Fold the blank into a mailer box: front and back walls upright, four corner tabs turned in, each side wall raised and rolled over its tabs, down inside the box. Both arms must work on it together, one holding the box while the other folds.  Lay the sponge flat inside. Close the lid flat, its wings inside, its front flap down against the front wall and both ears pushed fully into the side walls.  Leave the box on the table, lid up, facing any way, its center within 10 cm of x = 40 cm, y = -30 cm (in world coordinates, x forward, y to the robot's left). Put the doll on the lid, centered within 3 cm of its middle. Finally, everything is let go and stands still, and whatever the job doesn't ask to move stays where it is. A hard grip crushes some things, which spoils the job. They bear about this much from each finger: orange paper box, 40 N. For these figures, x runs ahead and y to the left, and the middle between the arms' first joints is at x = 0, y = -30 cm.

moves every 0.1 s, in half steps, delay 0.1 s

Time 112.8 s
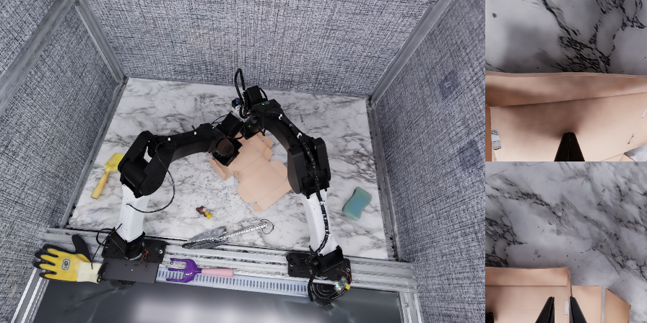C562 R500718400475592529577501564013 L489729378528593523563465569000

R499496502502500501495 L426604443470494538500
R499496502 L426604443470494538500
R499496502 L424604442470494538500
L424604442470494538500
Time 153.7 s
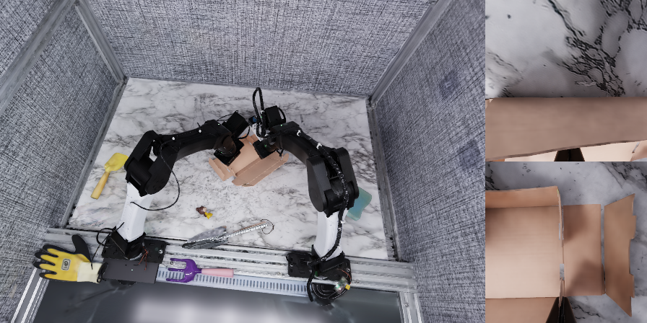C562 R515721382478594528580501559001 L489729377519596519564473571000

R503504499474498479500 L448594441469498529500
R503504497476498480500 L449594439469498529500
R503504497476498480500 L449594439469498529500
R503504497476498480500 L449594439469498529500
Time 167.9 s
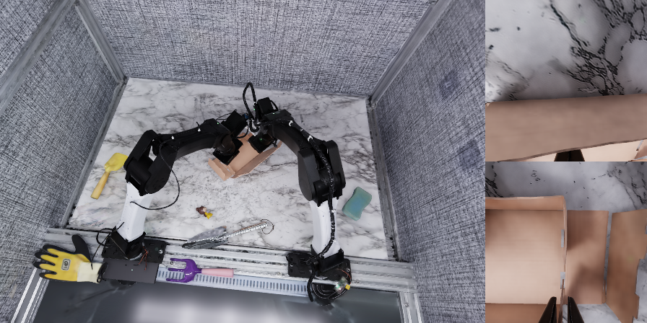C562 R511722386481596520573500569010 L487729378518596519564474573000

R501506498 L453592439470500527500
R501506498 L455592439472500528500
R501506498 L453592439470500527500
R501506498 L452592440470500527500
R501506498 L455592439470500527500
R501506498 L455592439470500527500
R501506498 L454592441470500527500
R501506498 L455592439470500527500
R501506498 L455592439470500527500
R501506498 L452592440470500527500
R501506498 L454592441470500527500
R501506498 L453592439470500527500
R501506498 L455592439470500527500
R501506498 L454592441470500527500
R500502500497500501496 L455592439470500527500
R500500500499502502500 L455592439470500527500
L454592441472500528500
L453592439470500527500
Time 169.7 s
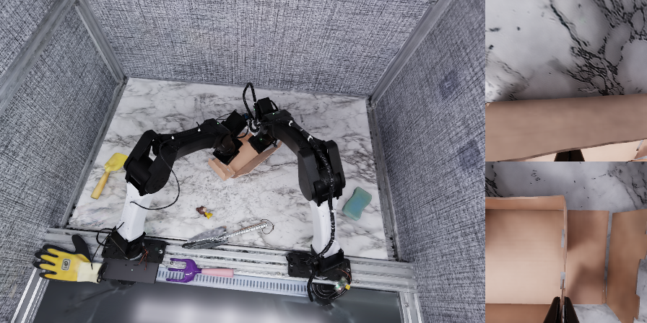C562 R511723386481596520573500569004 L487729378518596519564474573000

R500498500499502502496 L453592439470500527500
L452592440470500527500
L455592439470500527500
L455592439470500527500
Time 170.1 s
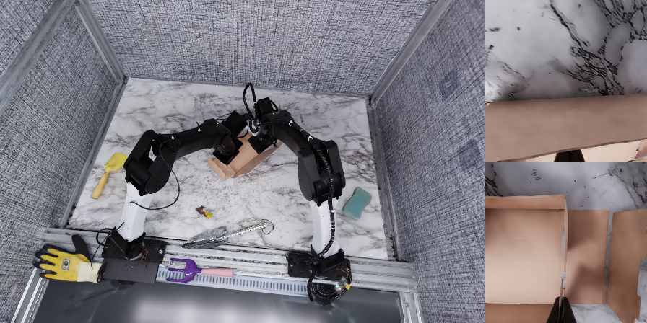C562 R511723386481596520573500569001 L487729378518596519564474573000

L453592439470500527500
R500498500499502502508 L452592440470500527500
L455592439470500527500
R497500501496500499500 L455592439470500527500
R497500501491500494500 L455592439470500527500
R497502503488500491500 L452592440470500527500
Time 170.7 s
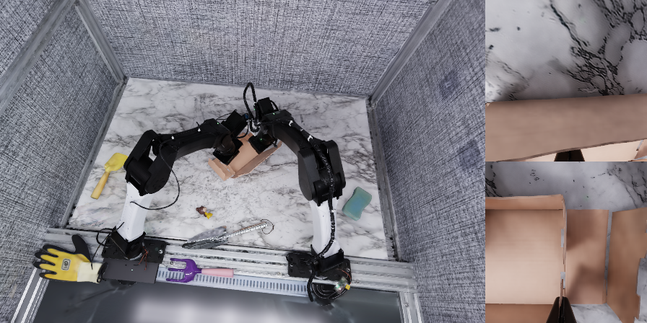C562 R511723386481596520573501568001 L487729378518596519564474573000

R497502503487500489500 L455592439470500527500
R495502502488498487500 L455592439470500527500
R497502503489498485500 L452592440470500527500
R499502504489496483500 L453592439470500527500
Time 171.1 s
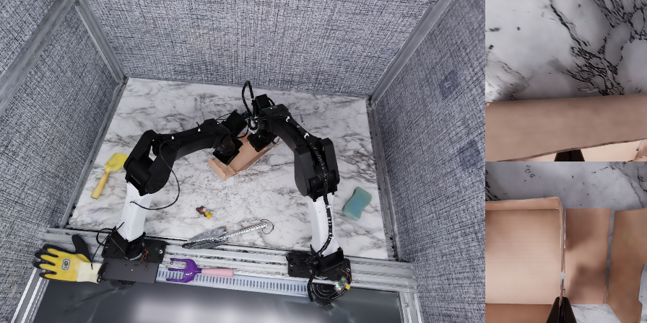C562 R511723387485598512574503567001 L487729378518596519564474573000

R499502504489496483500 L455592439470500527500
R499502504489496483500 L454592441470500527500
R499502504489496483500 L455592439470500527500
R499502504489498483500 L453592439470500527500
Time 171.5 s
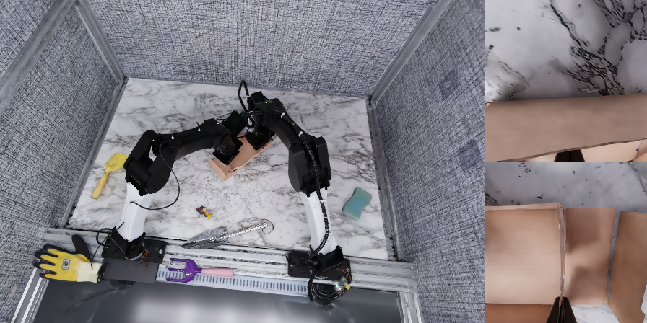C562 R511724387491599505574503567001 L487729378518596519564474573000

R499502504489498485500 L454592441472500528500
R500502504491496486500 L455592439470500527500
R500502504491496486500 L455592439470500527500
R499506502494496489500 L452592440470500527500
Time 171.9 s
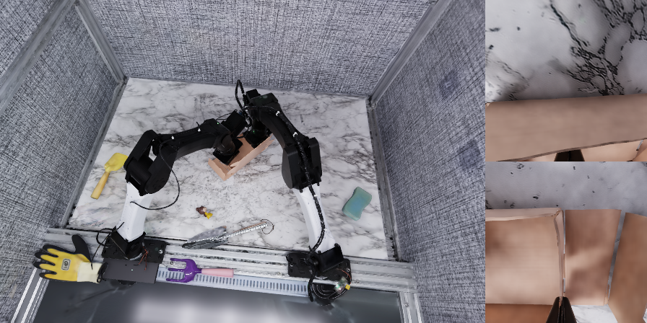C562 R510724387497600498575503566001 L487729378518596519564474573000

R498510499497496490500 L452592440470500527500
R499514497498496493500 L453592439470500527500
R498520499498496493500 L455592439470500527500
R502526501498496493500 L455592439470500527500
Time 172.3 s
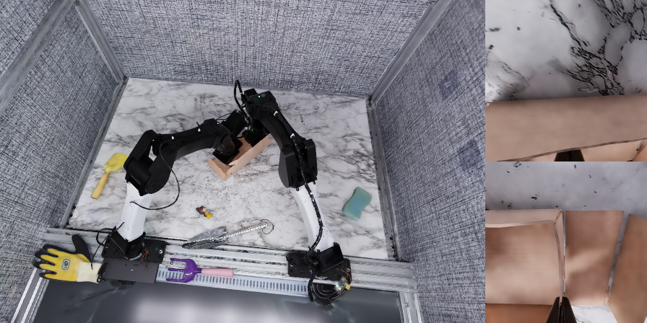C562 R510725387499600496575503566001 L487729378518596519564474573000

R502530501497496492500 L454592441470500527500
R503530499497496492500 L453592439470500527500
R501530498497496492500 L455592439470500527500
R501530496496496494500 L452592440470500527500
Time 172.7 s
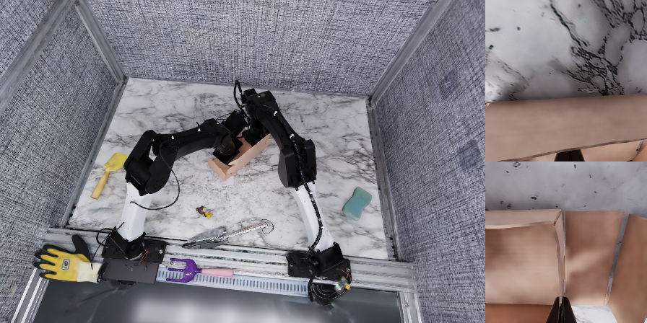C562 R510725387500600495575503566001 L487729378518596519564474573000

R501530496496496494500 L455592439470500527500
R501530496498496495500 L455592439470500527500
R501530496496496494500 L455592439470500527500
R503528497496496494500 L455592439470500527500
R503528497496496494500 L453592439470500527500
R503528497496496494500 L455592439470500527500
R501534496496496494500 L453592439470500527500
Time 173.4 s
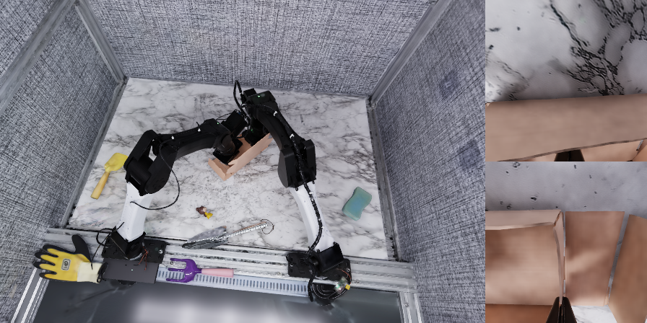C562 R510725387500600495575503566002 L487729378518596519564474573000

R502540494495498496500 L453592439470500527500
R502544494493498495500 L455592439470500527500
R502548494493498495500 L453592439470500527500
R501552492491498496500 L454592441470500527500
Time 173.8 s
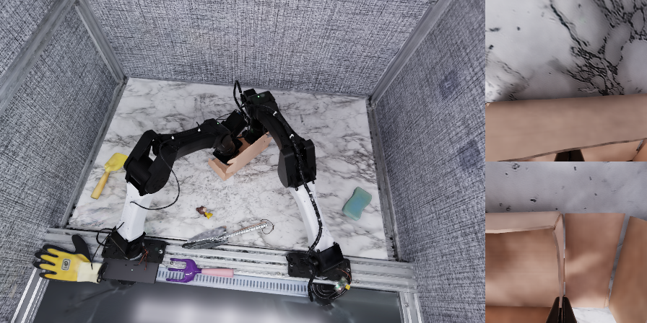C562 R510725388500600495575503566002 L487729378518596519564474573000

R502554490491500496500 L455592439470500527500
R500554489491498496500 L455592439470500527500
R501552487489498496500 L455592439470500527500
R501550487489498496500 L453592439470500527500
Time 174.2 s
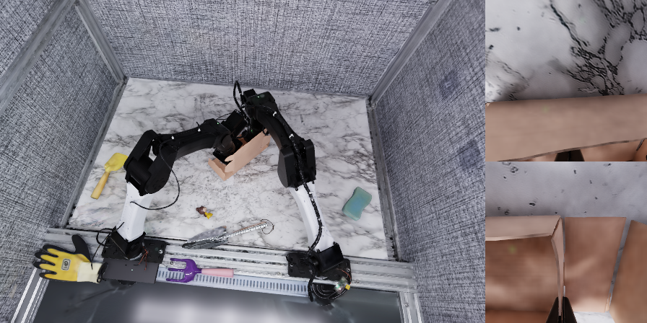C562 R510726388499600496575503566002 L487729378518596519564474573000

R501548487489498496500 L453592439470500527500
R501544486489498496500 L455592439470500527500
R501542486491498496500 L453592439470500527500
R501542486491498496500 L452592440470500527500
